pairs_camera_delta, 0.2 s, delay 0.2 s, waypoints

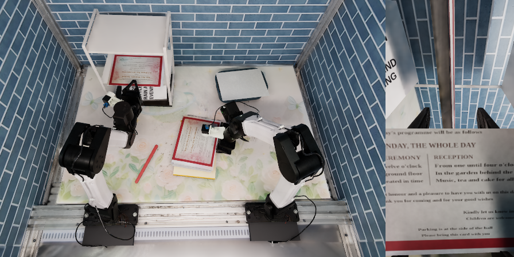R 120 62 1025, -31 37 88, 21 -87 44, 80. L -239 -173 970, 4 -88 48, 3 -48 -88, 48. Camera 963, 2 -46 -89

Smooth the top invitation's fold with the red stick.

R: position x=-1 y=+4 z=-2 rotation rx=-1.3 ry=-0.1 rz=+0.6 grip=+1 | L: position x=+0 y=+0 z=+2 rotation rx=-0.4 ry=+0.2 rz=+0.0 grip=-1
